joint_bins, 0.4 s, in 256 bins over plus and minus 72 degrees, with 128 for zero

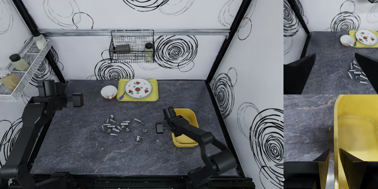R joints 19 88 43 -21 13 15, 316 -234 44, 45 -9 -89, 1 -99 10, 20. L joints 0 70 74 -43 0 0, 355 306 301, 77 1 -63, 1 -100 -1, 86. Camera -135 -49 906, 64 -1 -77, -1 -100 0

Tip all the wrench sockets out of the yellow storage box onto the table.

129 121 131 117 128 129 90 128 128 128 128 128 128 255
